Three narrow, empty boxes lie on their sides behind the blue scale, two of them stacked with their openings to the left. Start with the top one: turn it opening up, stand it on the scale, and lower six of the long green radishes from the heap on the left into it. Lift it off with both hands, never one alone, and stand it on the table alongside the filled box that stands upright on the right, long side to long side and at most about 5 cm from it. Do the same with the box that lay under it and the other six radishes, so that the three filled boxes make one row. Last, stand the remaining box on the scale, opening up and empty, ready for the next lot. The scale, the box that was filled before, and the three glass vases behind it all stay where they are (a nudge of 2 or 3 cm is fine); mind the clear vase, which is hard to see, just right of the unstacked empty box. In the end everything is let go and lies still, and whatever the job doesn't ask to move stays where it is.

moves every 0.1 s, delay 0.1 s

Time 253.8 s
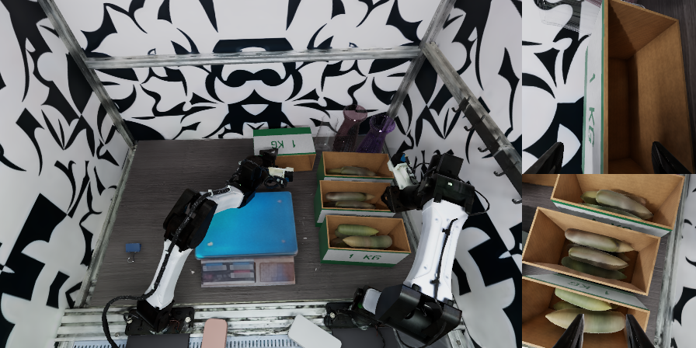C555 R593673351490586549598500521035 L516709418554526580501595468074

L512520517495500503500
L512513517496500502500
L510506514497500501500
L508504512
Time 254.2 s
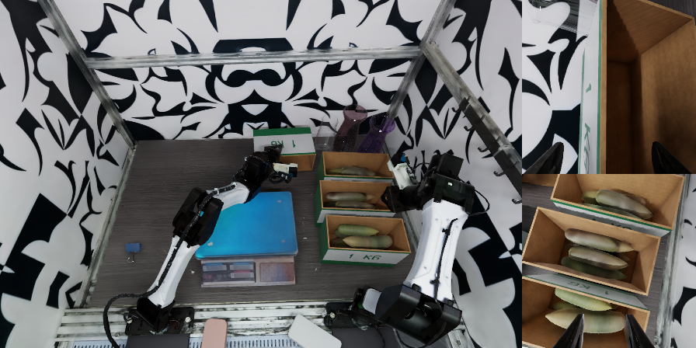C555 R593673351490586549598500521035 L521712425554526580502595468074

L504509506496500502500
L501513502496500502500
L499518498495500503500
L499518498495500503500
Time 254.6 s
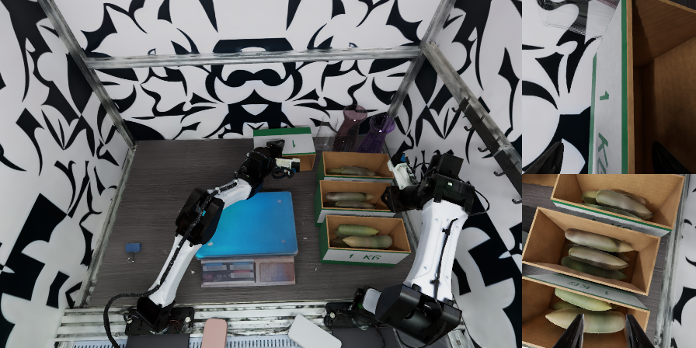C555 R593673351490586549598500521035 L523708429554523581503596471074

L499517498495500503500
L499517498495500503500
L499514498496500502500
L499509499
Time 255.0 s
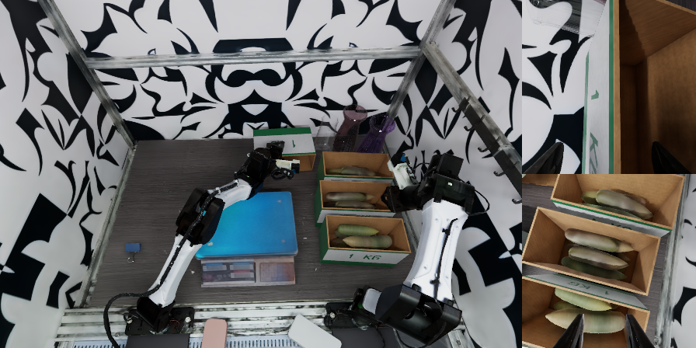C555 R593673351490586549598500521035 L523711428554526580502595468074

L500503499
hold
hold
hold
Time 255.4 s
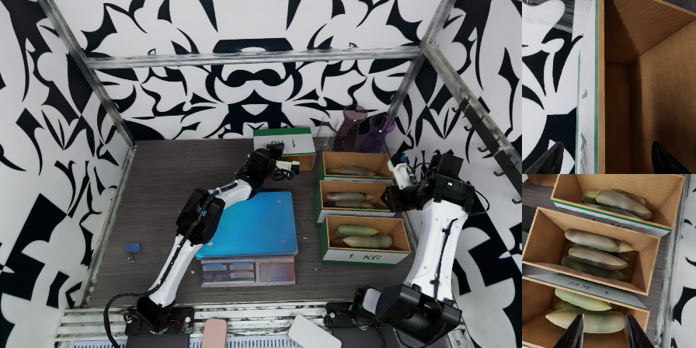C555 R593673351490586549598500521035 L523713428554528580500594466074

L500494500500500499468
L500490500500500499468
L500490500500500499460
L500489501500500499460
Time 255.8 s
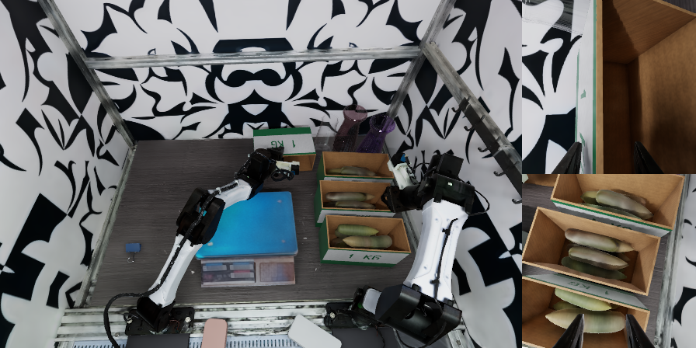C555 R593673351490586549598500521035 L523713428554528580500594466038

L500491500500500499467
L499503496496501501487
L498530491488501504500
L499530491488501504500
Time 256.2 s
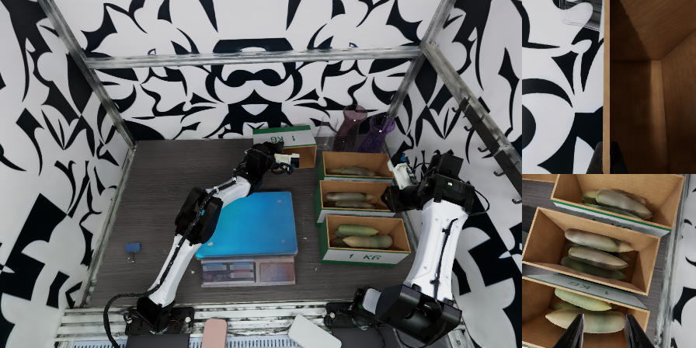C555 R593673351490586549598500521035 L522703431554517582505597477004

L499529491488500503500
L498529492489500503497
L498528493489500503497
L498528493489499503497
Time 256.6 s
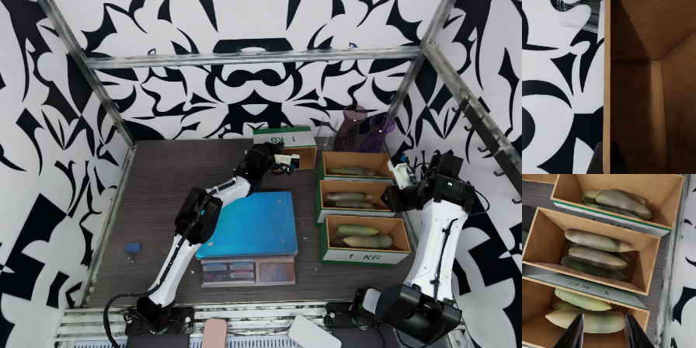C555 R593673351490586549598500521035 L522703431555518582503597476004

L498528494489499502497
L498528494489499502497
L498528494489499502497
L495513493497499503497
L493498491505499503497
L487483487508499504497
L482467487511498504497
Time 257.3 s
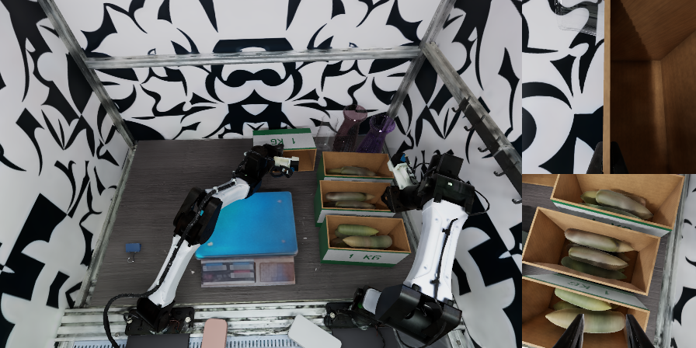C555 R593673351490586549598500521035 L522704428555518581501597478004

L478462484504498505497
L476458482498498507497
L475445474488499507497
L474434466479499507497
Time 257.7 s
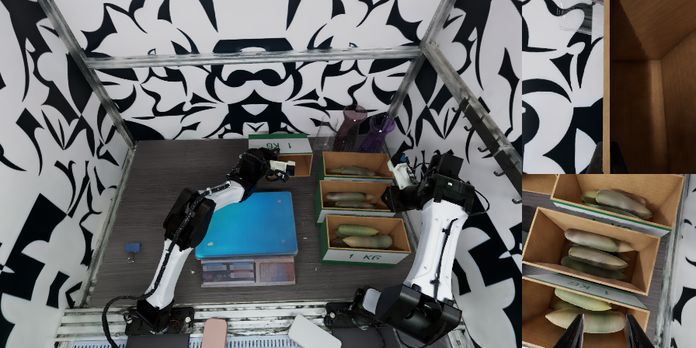C555 R593673351490586549598500521035 L517701421554525580497596471004

L475420460473498504497
L478406458471499500497
L484387464478499492497
L488378467484500486497
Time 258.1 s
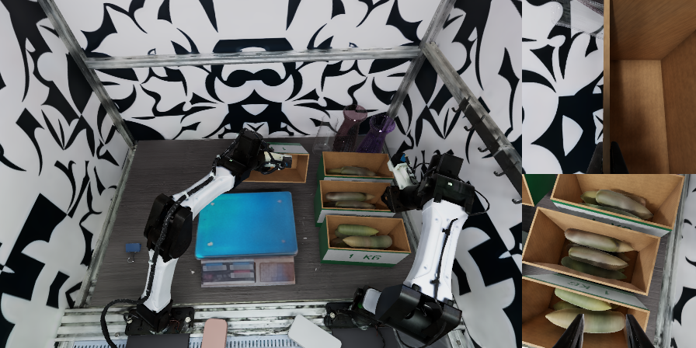C555 R593673351490586549598500521035 L511685410550553568493581442004

L480407457482501487497
L472437447477502489497
L466472441471503494497
L465482439469504495497
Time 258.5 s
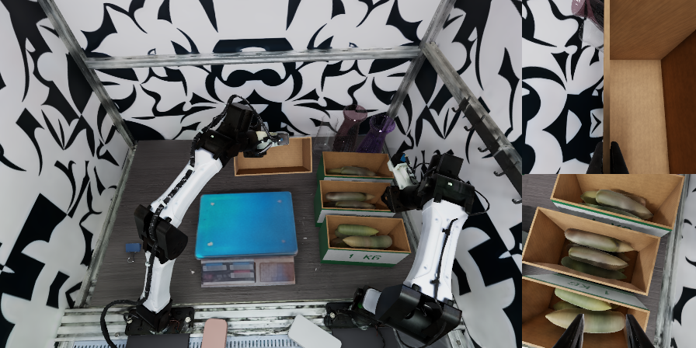C555 R593673351490586549598500521035 L506663398556562555503564423004

L465483437470505495497
L465485434470506495497
L465487440474505494497
L467489448477504494497
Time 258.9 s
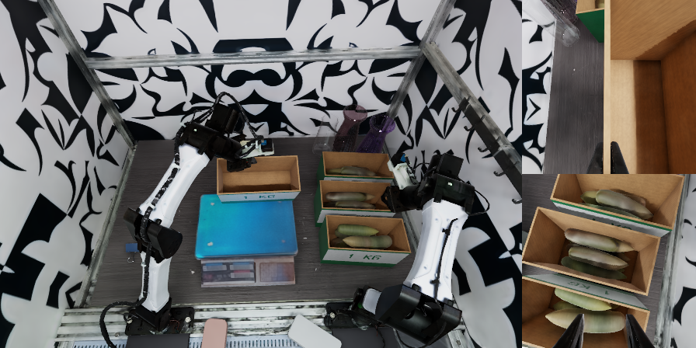C555 R593673351490586549598500521035 L495668381555580526504528404004

L475500462484503494497
L482511474488503495497
L492517483494504495497
L499514492501505494497
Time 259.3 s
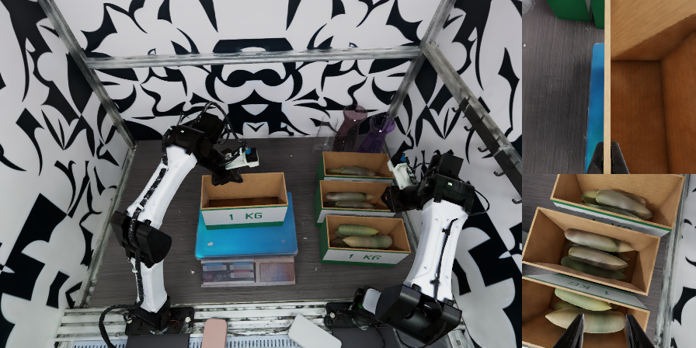C555 R593673351490586549598500521035 L485674369554584506507503400004

L503504499507505493497
L505498503510505493497
L504500504509505495497
L504503503507505497497
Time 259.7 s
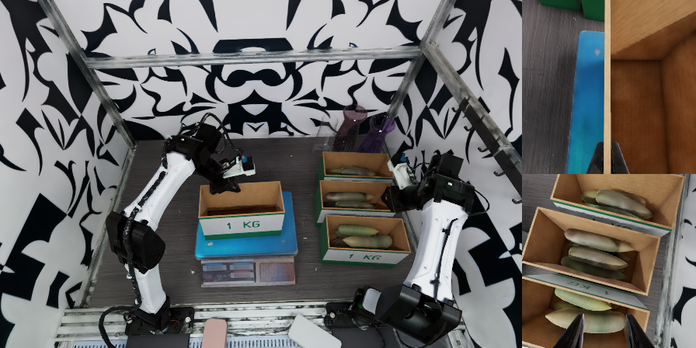C555 R593673351490586549598500521035 L483682365555583501508495400004

L503501504506505498497
L503500505506504499497
L502500505506504499497
L502500504506504499497
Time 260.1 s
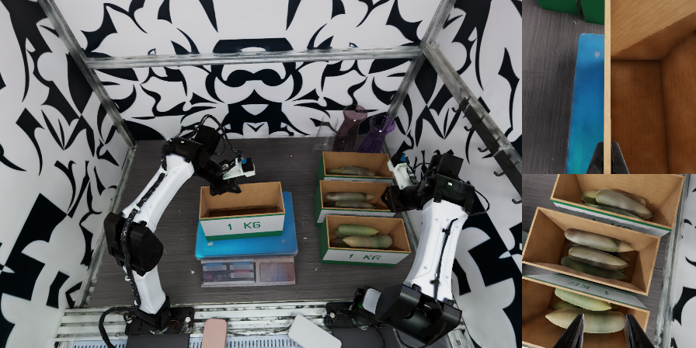C555 R593673351490586549598500521035 L484683365557582501508496400004

L501499504506504500497
L501499504506504500497
L501499504506504500497
L501498504505504500497
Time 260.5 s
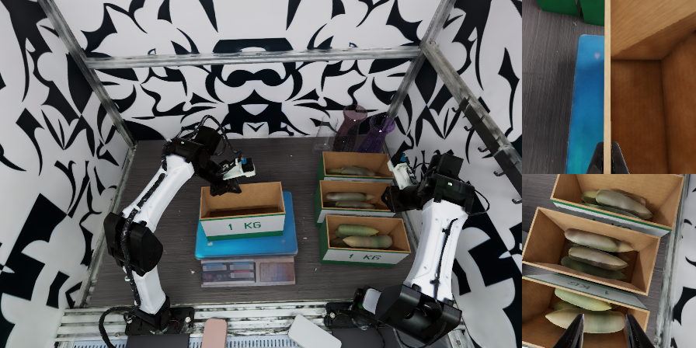C555 R593673351490586549598500521035 L484683365558582501507496400004

L501498504505503500497
L501498504504502501497
L500498504503501501497
L500498503
